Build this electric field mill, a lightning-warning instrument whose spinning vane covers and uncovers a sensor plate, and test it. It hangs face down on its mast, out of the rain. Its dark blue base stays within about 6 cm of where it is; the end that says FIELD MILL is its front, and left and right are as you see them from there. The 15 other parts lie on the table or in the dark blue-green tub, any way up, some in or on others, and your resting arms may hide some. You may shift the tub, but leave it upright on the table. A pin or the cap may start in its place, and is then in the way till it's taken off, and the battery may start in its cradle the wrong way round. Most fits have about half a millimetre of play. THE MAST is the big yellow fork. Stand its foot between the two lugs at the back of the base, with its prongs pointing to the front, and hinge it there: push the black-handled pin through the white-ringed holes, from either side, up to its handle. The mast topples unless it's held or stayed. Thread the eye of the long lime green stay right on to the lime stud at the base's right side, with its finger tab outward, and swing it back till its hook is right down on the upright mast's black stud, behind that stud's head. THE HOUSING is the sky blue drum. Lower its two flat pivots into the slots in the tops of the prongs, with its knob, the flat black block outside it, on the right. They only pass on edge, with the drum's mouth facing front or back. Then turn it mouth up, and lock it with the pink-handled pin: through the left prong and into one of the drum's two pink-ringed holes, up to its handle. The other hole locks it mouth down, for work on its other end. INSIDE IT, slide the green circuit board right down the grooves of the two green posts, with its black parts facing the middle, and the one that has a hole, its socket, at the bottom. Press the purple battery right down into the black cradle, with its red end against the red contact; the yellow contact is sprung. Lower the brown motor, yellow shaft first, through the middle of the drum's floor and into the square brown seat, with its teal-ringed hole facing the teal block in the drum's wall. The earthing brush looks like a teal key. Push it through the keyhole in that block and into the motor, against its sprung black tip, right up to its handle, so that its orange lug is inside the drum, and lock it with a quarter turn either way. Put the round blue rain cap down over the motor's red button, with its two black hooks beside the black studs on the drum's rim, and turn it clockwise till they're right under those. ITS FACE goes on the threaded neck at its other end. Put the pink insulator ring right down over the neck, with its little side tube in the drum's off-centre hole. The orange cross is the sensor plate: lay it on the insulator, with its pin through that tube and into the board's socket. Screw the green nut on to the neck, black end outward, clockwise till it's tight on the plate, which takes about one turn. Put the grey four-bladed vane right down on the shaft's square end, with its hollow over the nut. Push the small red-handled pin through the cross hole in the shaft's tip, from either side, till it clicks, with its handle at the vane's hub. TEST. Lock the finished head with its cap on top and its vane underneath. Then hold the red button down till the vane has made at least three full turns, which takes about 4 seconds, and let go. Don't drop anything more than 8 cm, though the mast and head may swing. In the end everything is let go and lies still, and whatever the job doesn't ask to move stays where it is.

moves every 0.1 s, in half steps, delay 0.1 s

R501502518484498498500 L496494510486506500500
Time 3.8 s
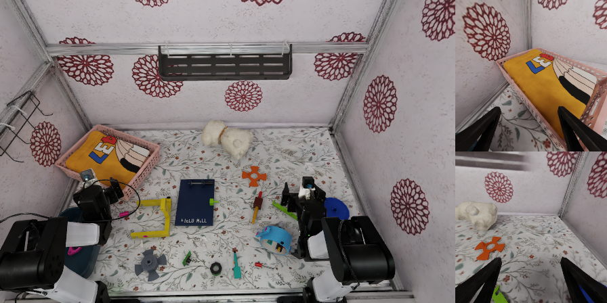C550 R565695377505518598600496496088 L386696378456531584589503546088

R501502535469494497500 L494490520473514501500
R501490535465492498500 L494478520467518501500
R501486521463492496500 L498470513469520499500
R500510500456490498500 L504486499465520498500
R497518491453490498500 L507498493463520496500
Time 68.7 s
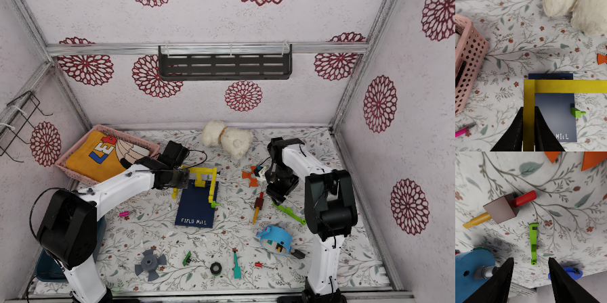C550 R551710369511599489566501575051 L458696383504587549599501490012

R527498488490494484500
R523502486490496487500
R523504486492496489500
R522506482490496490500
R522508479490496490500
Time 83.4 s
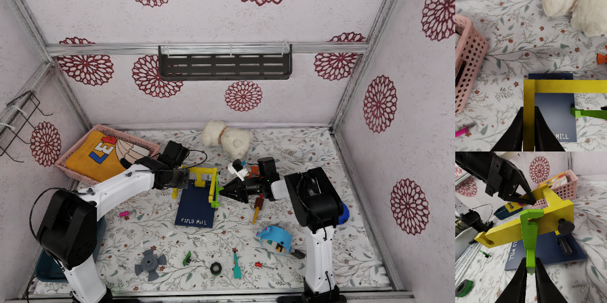C550 R493704374403522497507540591010 L458696383504587549599501490012

R496502501
hold
hold
hold
hold
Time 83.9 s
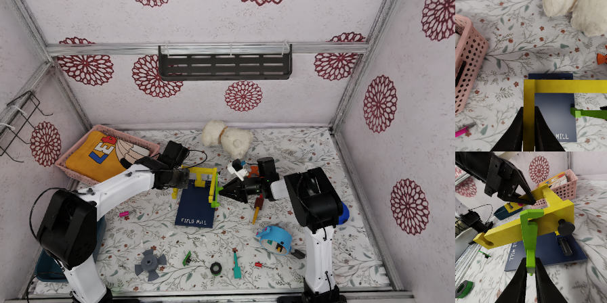C550 R493704375403522497507541591010 L458696383504587549599501490012

R498504504493500498490
R497504506484498498490
R498506510477498500490
R500500500500500500490
R500500500500500500490
hold
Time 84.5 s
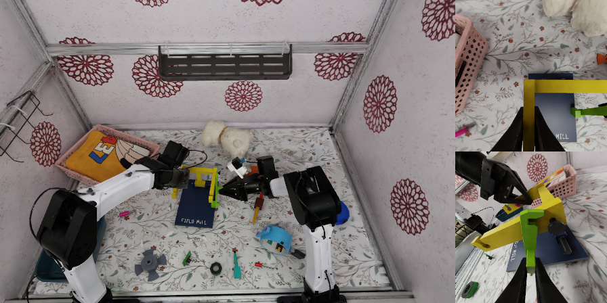C550 R493705376403522496507547588010 L458696383504587549599501490012

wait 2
R500502503496500498490
R503504506492500497490
R503506509482500498490
R503508509475500499490
R504508510470500501490
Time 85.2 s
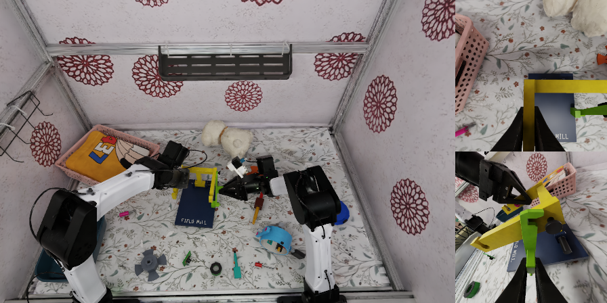C550 R493705376403522494506552585010 L458696383504587549600501490012

R504508510467500501490
R504510513467502501490
R504510513470502501490
R504508510477502500490
R504506507484502498490
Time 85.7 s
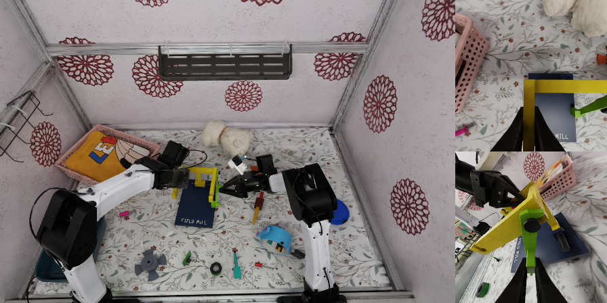C550 R493706378402519490505563578010 L458696383504587549600501491012

R504506507487502498490
R503506506487502498490
R503506506487504498490
R504506507489504497490
R504506507489504497490
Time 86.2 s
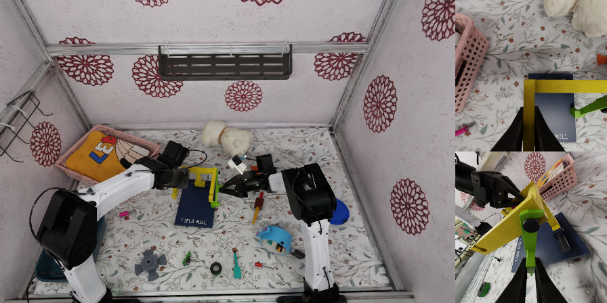C550 R493706378402519490504563578010 L458696383504587549600501491012

R504506507489504497490
R501502501496502498490
R500500500501500499490 L500500500
R500500500501500499520 L500500500500500500521
R500500500501500499520 L500500500500500500521
R500498500503500500517 L499502499500498500517
R501494501 L492518491494496503500
R504492502 L489532486489494505500
R504492502 L489534486489494505500
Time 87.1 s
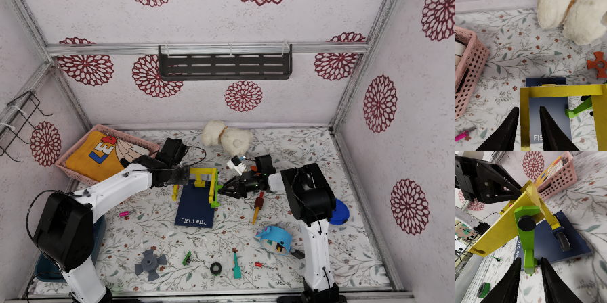C550 R492707378403520490505564577029 L460692384507584553599499488031

R504492502 L489534486489496505500
R504492502 L489532488490496504500
R503492500 L492530491493496504500
R501494499 L492524494493496504500
R501494499 L494514497
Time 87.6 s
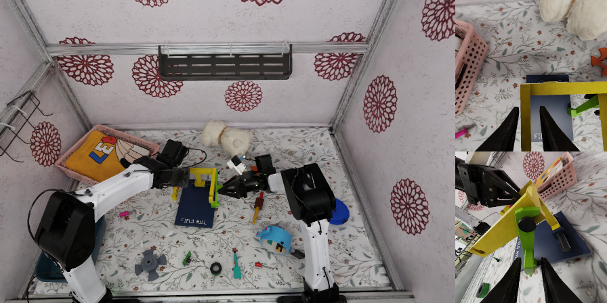C550 R492707378403520490505563578029 L459695383505587550599500490031

R500496497 L497504500
R502496496 L499496501
R500496497 L500494503
R500496497 L500494503
R499496499 L500494503
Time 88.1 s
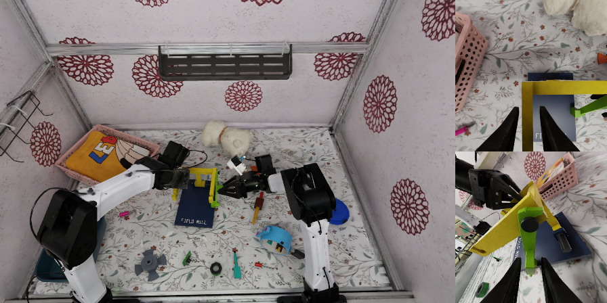C550 R492707378402520490504562578029 L458697382504587549600501491031

L501494501
L501496501
L500494503
L501494501
L501496501
L501496501
L501496501
L501496501
L501496501
L501496501
L501496501
L501496501
L501496501
L501496501
L501496501
R523494500 L500468497500502500514
R544490502 L500440494499502501514
R565480504503502497525 L493414490499506496507
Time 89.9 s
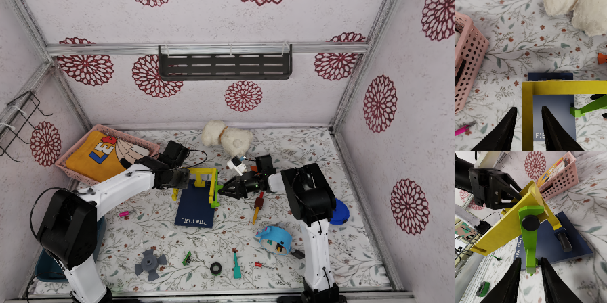C550 R494707377403520489504563577029 L459694383504587549600501491045

R575470509507504496525 L483402483499512493500
R566468503507502496514 L478420474496514493500
R574454490514506489500 L457432455496524487500
R584446481519510482500 L443442438498534483500
R590446472523512478500 L442452425500538480500
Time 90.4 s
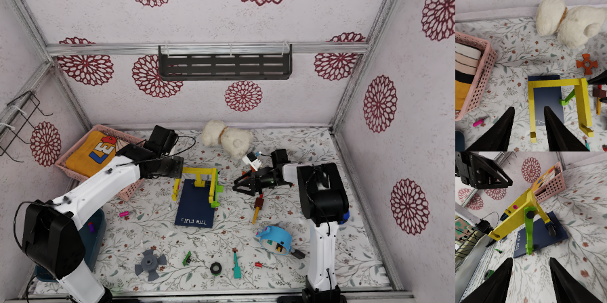C550 R509699380403524497512557581054 L453676380514584552598494483045

R590460467525512474500 L455458424505542479500
R577488462516510473500 L477474433505542482500
R575512453511508471500 L489486436507542485500
R576518449511508468500 L489486436510540485500
R573518449511508468500 L490484440513538485500
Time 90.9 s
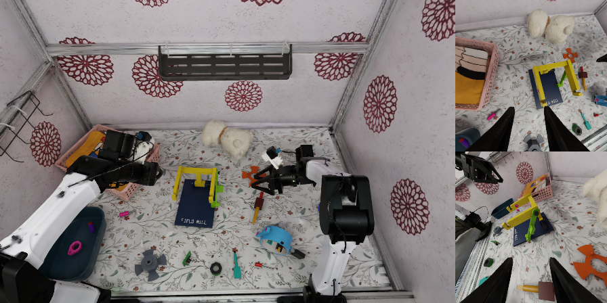C550 R526691375407536511526540588054 L443667367531579553593486466045

R573514444512506469500 L491478445517534483500
R572516439511504468500 L494480445519534485500
R571520438509504469500 L495486446519532488500
R568522429506502469500 L498486449520530489500
R562524424505500468500 L501488452520528489500
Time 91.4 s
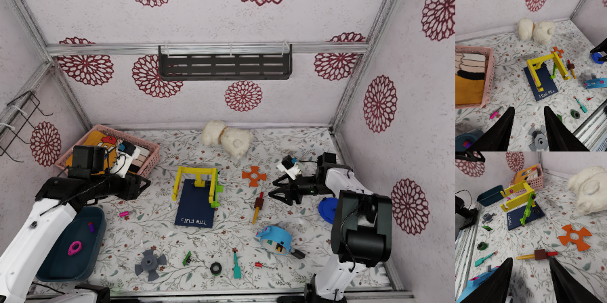C550 R540690366416549523538524589054 L437662357544569557586485452045

R558524422503498469500 L504490455520526489500
R554524415501496469500 L501494460519522490500
R550526411499494470500 L501496463517520492500
R546528409498494472500 L501498469516516493500
R542530405496492470500 L506500480510514493500
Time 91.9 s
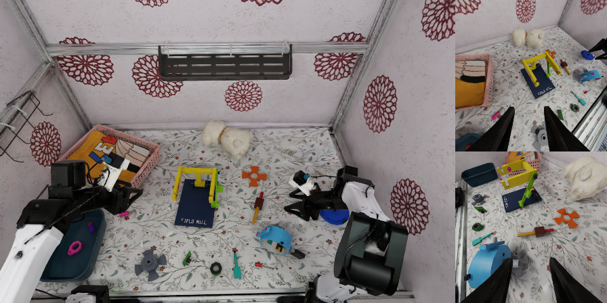C550 R552691353427561530543509590054 L434660348550561561582489444045

R539532402496490470500 L510502490506512494500
R532532406493490473500 L511504497503510494500
R526540406493490476500 L510506499502508496500
R522550404492488477500 L508508500500508494500
R516548413491490479500 L508506500500508494500
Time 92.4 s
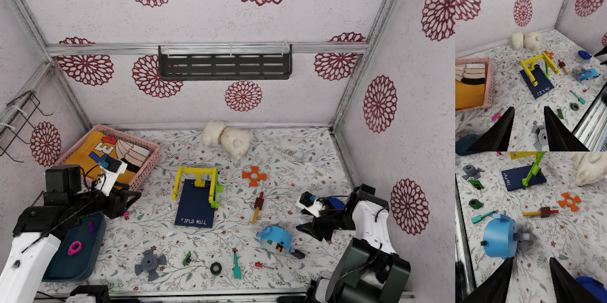C550 R559696339438572533544497590054 L435660347552559562581489442045

R510552424489490483500 L507504499500506497500
R504552435490492487500 L506502500
R503552442489496491500
R504544452490496493500
R499536465490496496500
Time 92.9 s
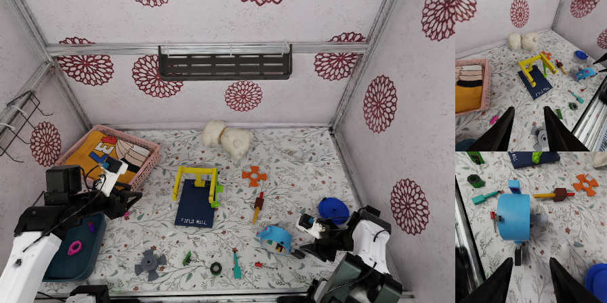C550 R561704329445577531542494590054 L436660347555558560579489440045

R494532470490494498500
R489528471487494501500
R489524474487496501500
R488522476489496503500
R488524476489496503500
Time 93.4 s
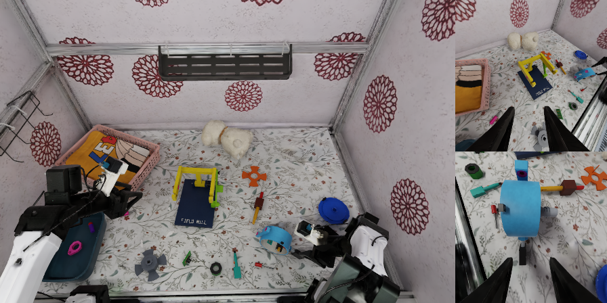C550 R561708326445578530541494591054 L436660347555558560579488440045

R486524474487496504500
R489518477489496503500
R492514480489496503500
R493510481489496503500
R492508480489496503500
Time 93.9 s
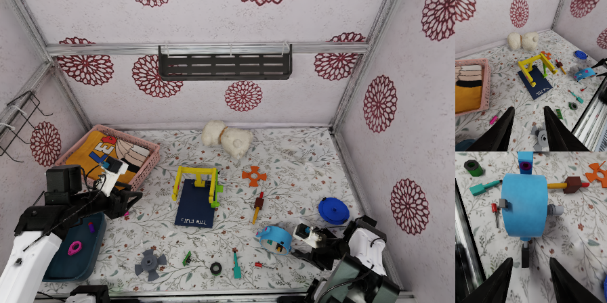C550 R560710326445578530541494591054 L436660347555558560579488440045

R492508480489496503500
R492508480487496504500
R490508481487498504500
R490506484490498504500
R492502489494498503500
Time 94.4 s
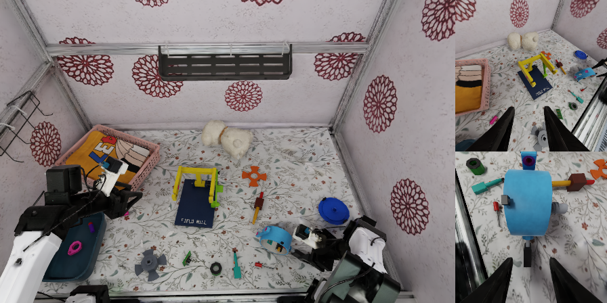C550 R560711324445579526540497592054 L436660347555558560579488440045

R496500493
R497500497
hold
hold
hold
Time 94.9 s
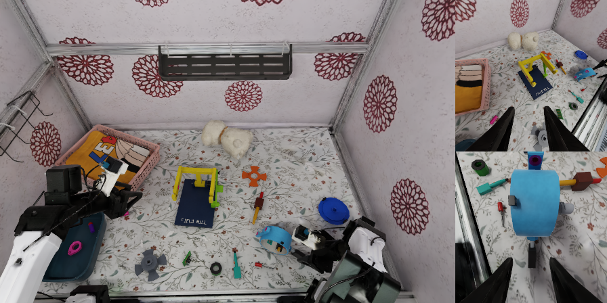C550 R559711323444579525540500592054 L435660347554558561579489440045

R498516507499502499500
R494530511497504497500
R497530514
R504530518502506496500
R509526521504508493500
R507526519504506496500
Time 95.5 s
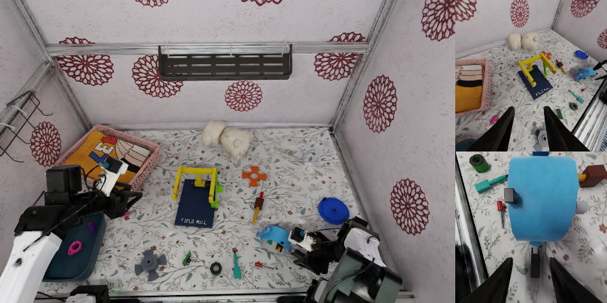C550 R557717323443579522539502592054 L435660347554558560579489440045

R505522517504506496500
R505520520504506496500
R504516518504504496500
R503516514504504496500
R504514513503504497500
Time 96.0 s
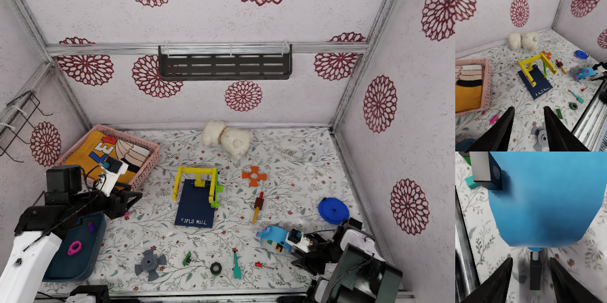C550 R556720324444580522539502592054 L435660347554558560579489440045

R504512510
R505506511
R507502513504504499468
R505502511503504497469
R505502509503504497483
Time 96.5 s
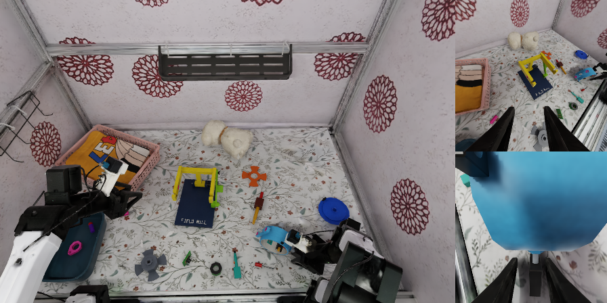C550 R556722324444580522539502592024 L435660347554558560579489440045

R505500509
R505500509
R504498507
R503498506503502500482
R503498503503500500482
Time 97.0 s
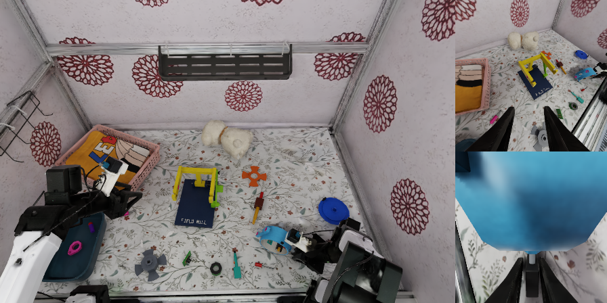C550 R556722325445580524541501591013 L435660347554558560579489440045

R501498501500500500492
R501498501500500500492
R500498500500500500492
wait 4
R500466500
R501434499499502501490
R502402523493496498490
R498390544485492495490
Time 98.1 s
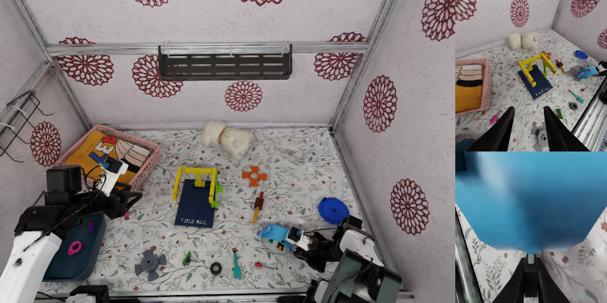C550 R558715326448582525541498591014 L435660347554558560579489440045

R486394558476488495490
R475404560469490494490
R466414560469492491490
R461418560471494487490
R451420561476496484490
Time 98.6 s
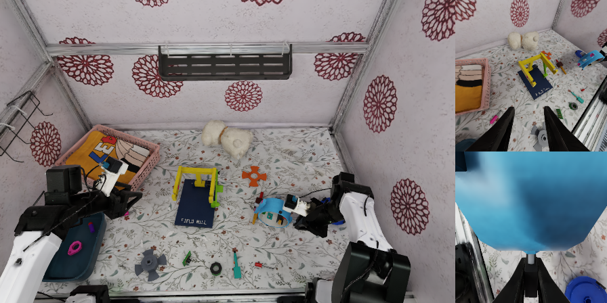C550 R554694342453588510528504596014 L435660347554558560579489440045

R442422561479498481490
R439438552485500484490
R440452547489500486490
R443464541490500487490
R437472541493500487490
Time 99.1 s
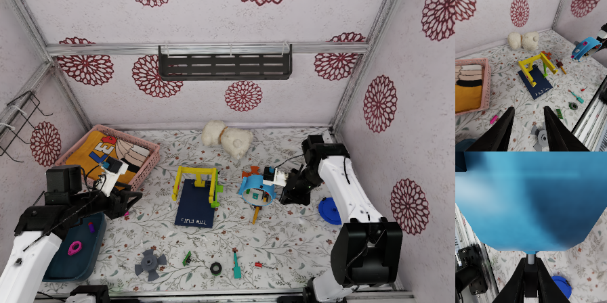C550 R541681354463593502523507597014 L435660347554558560579489440045

R428476541497498489490
R426482538500498489490
R421484537502498490490
R417488535504498490490
R419490534506498492490
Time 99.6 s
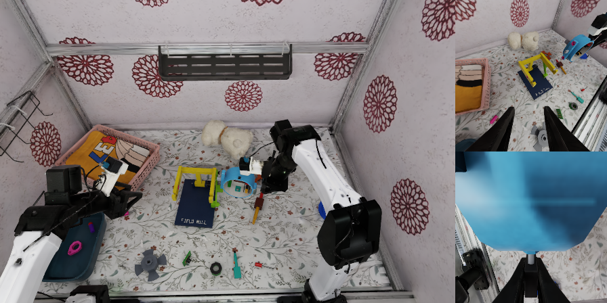C550 R526677360471596499518506598014 L435660347554558560579489440045

R415492527506498492490
R413492525507498493490
R412492524509498495490
R409494521509498497490
R411494517510498499490
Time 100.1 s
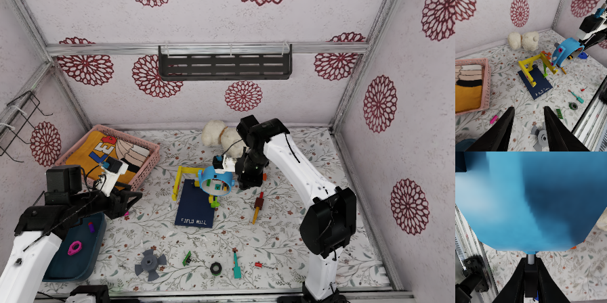C550 R509676362476597500512503599014 L435660347554558560579489440045

R415496515511498500490
R436496514510498502490
R446500516510500502490
R450504517508500503490
R450506517510498504490
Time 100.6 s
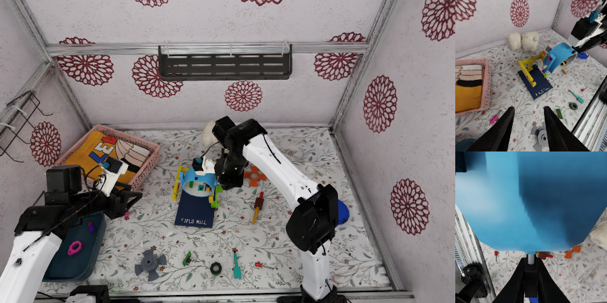C550 R498676361478598502510500600014 L435660347554558560579489440045

R449506516511496506490
R457502519511498506490
R468506522508500506490
R477512522507500504490
R481516521507500504490
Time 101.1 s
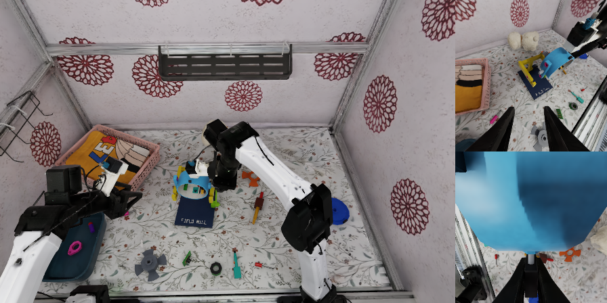C550 R494677360479598502508500600014 L435660347554558560579489440045

R484518518506500506490
R486524514
R486516514504500504490
R484504515508500506490
R481496518510500507490
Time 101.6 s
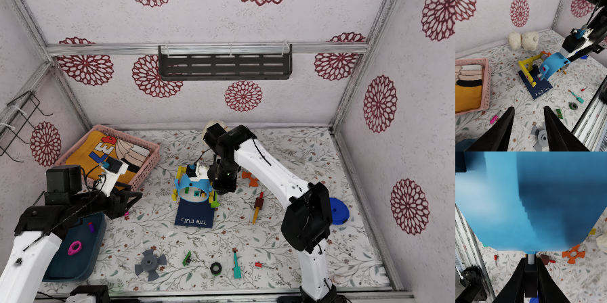C550 R495681360480598500508501600014 L435660347554558560579489440045

R483496517508500506490
R484496515507500507490
R484496515507500507490
R486496514507500507490
R487496510504500504490
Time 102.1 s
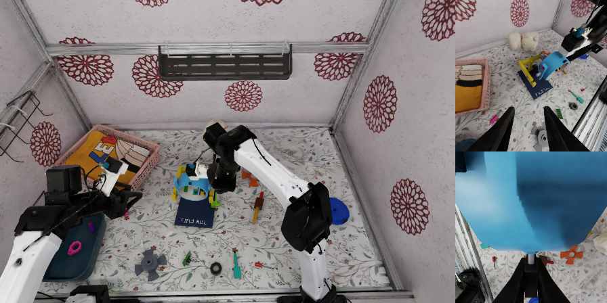C550 R493681361478598503508499600014 L435660347554558560579489440045

R493498504
R496498501
R497500500
hold
R497506500
R496512498500498500490
R497512500
R499516499
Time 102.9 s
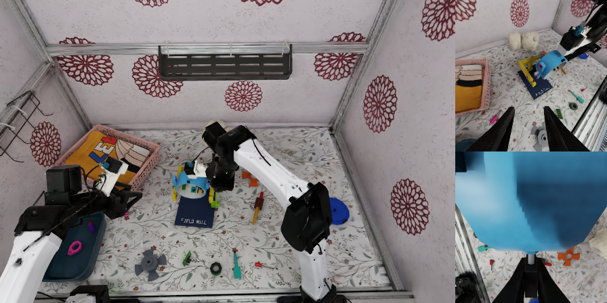C550 R492681362477597505508497600014 L435660347554558560579489440045

R501520499
R501522499
R501522499500498497490
R499520501
R499518501503498500490
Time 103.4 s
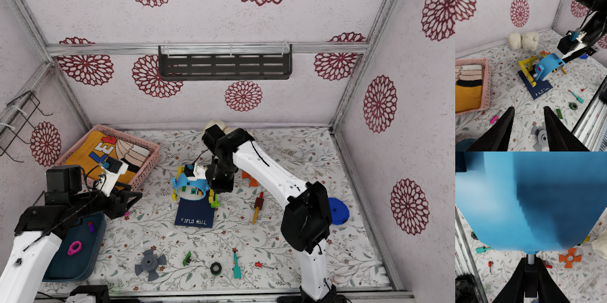C550 R492684362477597504508497600014 L435660347554558560579489440045

R501520501
R503520503
R503514503
R500510503
R499512501
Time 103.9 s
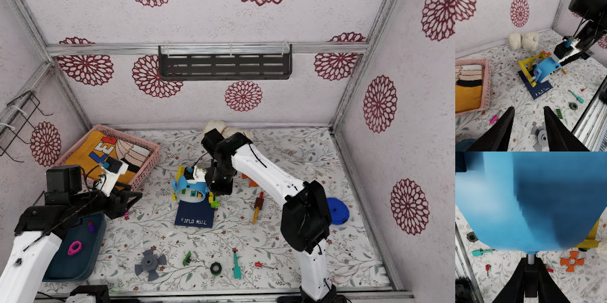C550 R491688363477597504507497600014 L435660347554558560579489440045

R499512501
R500514500
R501516499
R502516496500500497490
R500508497
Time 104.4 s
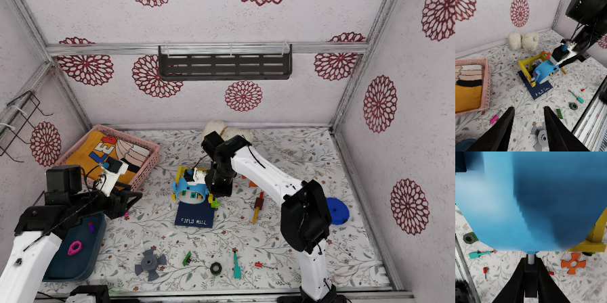C550 R491691362478597504507498600014 L435660347554558560579489440045

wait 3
R500504500
R499506499500502500490
R499508499
R499510499
R497510500
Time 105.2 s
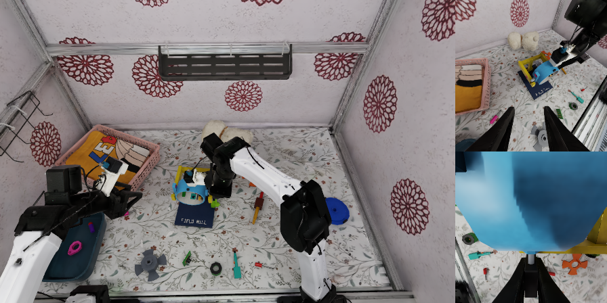C550 R491692362478598504508498600014 L435660347554558560579489440045

R497508500
R497508503
R496510504
R498512504501500501490
R501518507
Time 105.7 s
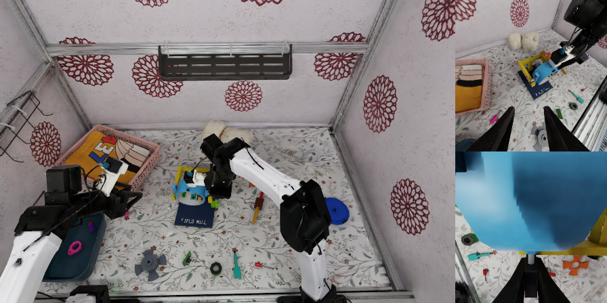C550 R491692362478597504508497600014 L435660347554558560579489440045

R503518506
R501516507
R501514507
R501518507
R501522507
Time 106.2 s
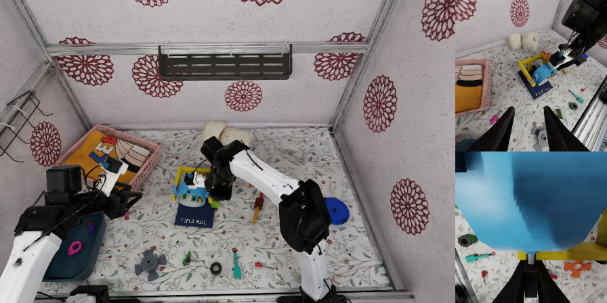C550 R491695362479598504508498600014 L435660347554558560579489440045

R501520507
R504520504
R504514504
R504506504
R500500500
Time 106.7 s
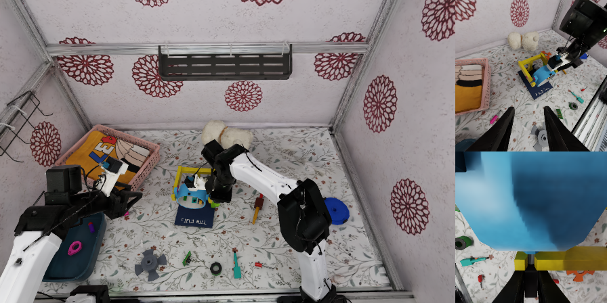C550 R491698362478597504509498600014 L435660347554558560579489440045

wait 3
R501500499492500500490
R503500497482500501490
R504498493470500501490
R502500487462500503490
R502502484459498503490
R502502484457498505490
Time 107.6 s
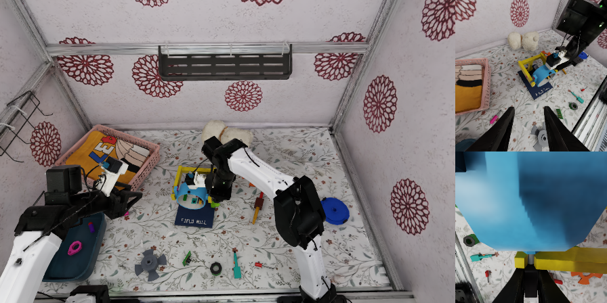C550 R491698362478597492510510599014 L435660347554558560579489440045

R503502486460498505490
R502502484463496505490
R502504490469496505490
R500504497474498505490
R499506499480498505490
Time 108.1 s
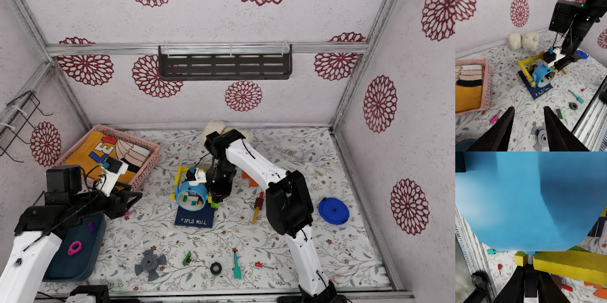C550 R491697361477594475510528595014 L435660347554558560579489440045

R499506499487498504490
R499506499490498504490
R500506500493498504490
R500506500493498504490
R499506499493496504490
